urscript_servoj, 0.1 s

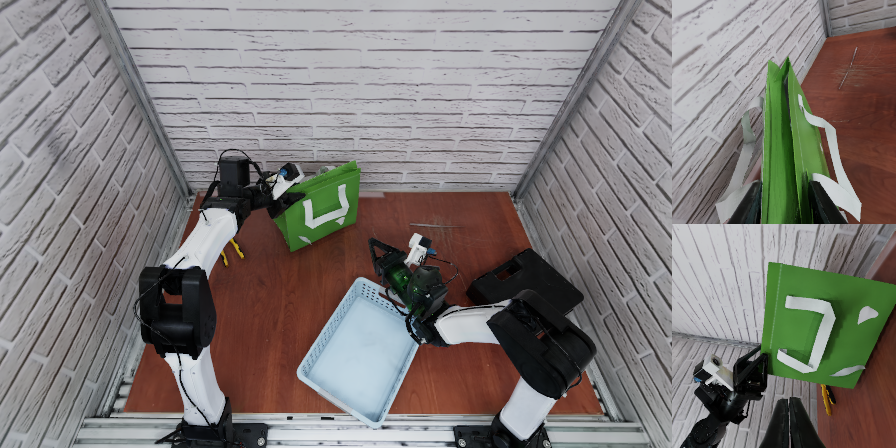R joints 37 101 38 67 4 82, 395 -33 195, 85 52 5, 12 -9 -99, 0. L joints -3 110 93 -14 43 47, 527 160 245, 58 -72 -38, -81 -46 -37, 31. Camera -103 59 886, 63 0 -78, 1 -100 1
servoj([0.6398, 1.7710, 0.6713, 1.1642, 0.0777, 1.4271]) # right
rq_move(255) # right
servoj([-0.0497, 1.9258, 1.6291, -0.2426, 0.7555, 0.8116]) # left
rq_move(166) # left

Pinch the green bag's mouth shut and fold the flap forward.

servoj([0.0290, 2.1277, 1.9641, -0.4602, 0.8687, 0.7940]) # left
rq_move(183) # left
